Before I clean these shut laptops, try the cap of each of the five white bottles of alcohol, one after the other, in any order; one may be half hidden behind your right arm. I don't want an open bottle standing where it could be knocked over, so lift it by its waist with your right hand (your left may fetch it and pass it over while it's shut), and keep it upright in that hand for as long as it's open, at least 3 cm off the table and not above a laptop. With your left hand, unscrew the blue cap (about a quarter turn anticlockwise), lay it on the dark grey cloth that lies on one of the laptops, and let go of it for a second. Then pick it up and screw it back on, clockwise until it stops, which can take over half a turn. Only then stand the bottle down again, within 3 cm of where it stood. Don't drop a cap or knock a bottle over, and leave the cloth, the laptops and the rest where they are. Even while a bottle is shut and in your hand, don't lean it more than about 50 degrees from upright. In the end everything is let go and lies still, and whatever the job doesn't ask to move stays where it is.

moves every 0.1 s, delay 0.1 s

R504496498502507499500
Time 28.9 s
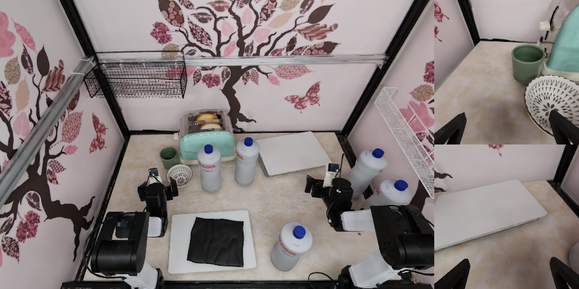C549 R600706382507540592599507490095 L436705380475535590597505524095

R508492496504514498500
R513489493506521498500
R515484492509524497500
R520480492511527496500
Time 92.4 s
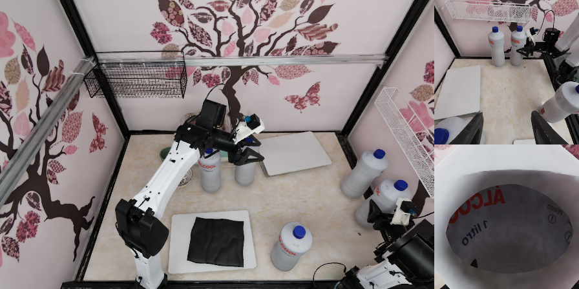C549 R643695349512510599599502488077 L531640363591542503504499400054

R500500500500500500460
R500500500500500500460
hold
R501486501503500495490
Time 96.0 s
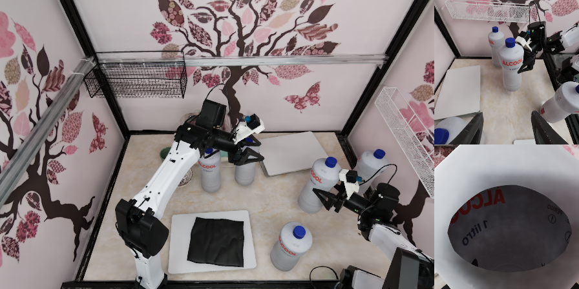C549 R582681359426514566567510573077 L531640363591542503504499400054

R461477505512478498490
R463475505513479498490
R462475505513478499490
R460474504513478499490
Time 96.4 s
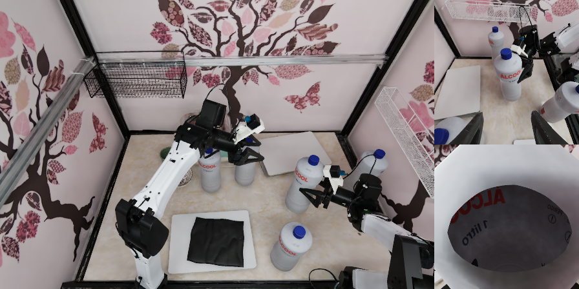C549 R571682361416515553555512583077 L531640363591542503504499400054

R461473503514478500490
R459474501513477501490
R460476500512477502490
R461476501512478502490
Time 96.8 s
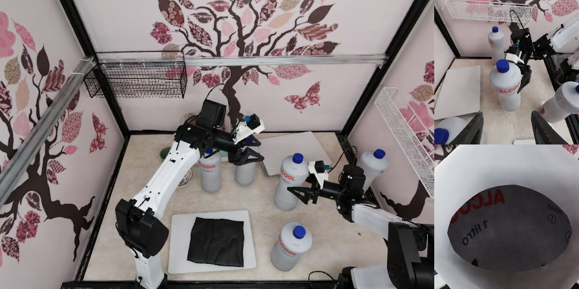C549 R558681363408515537539512591077 L531640363591542503504499400054

R473476499513483502490
R477476498512485503490
R480477497512485503490
R478477498511485503490
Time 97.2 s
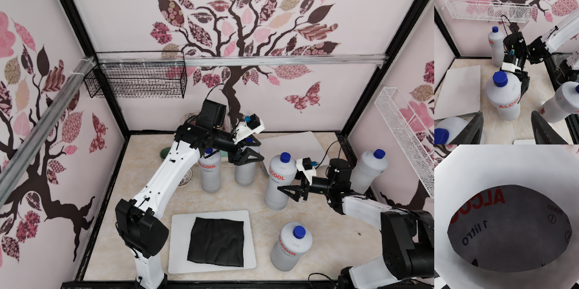C549 R551681364405515528529512595077 L531640363591542503504499400054

R479476497512485504490
R483476497512486504490
R486477497511487504490
R487476497512488504490
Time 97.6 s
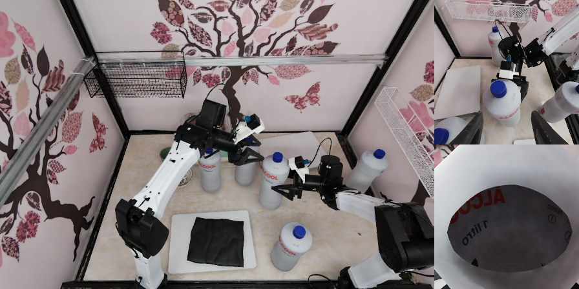C549 R545681364403516521523512597077 L531640363591542503504499400054

R488476496511488505490
R487476496511488505490
R489477496511489505490
R492476497511490505490
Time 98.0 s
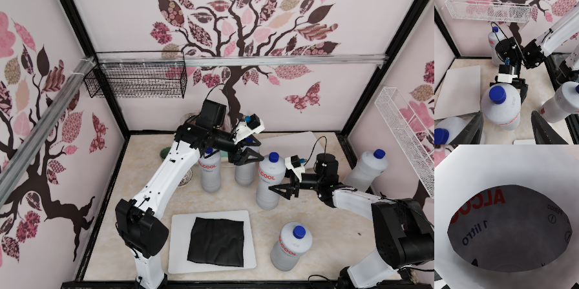C549 R543682364403516517519512597077 L531640363591542503504499400054

R495475497511491505490
R496474497511491505490
R496475497511491505490
R496476496511491505490
